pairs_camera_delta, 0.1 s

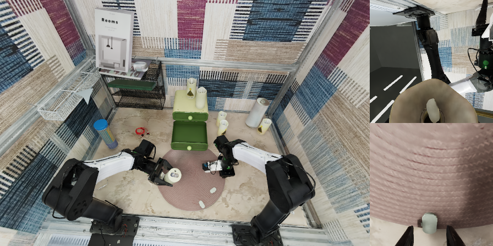R 200 264 821, -1 67 74, -1 -74 67, 38. L -51 235 663, 92 35 -20, 40 -76 51, 52. Camera 817, 1 -66 -75

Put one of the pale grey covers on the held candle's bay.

R: position x=+1 y=+6 z=+7 rotation rx=+0.8 ry=-0.2 rz=-0.5 grip=+1 | L: position x=+0 y=+0 z=+0 grip=-41
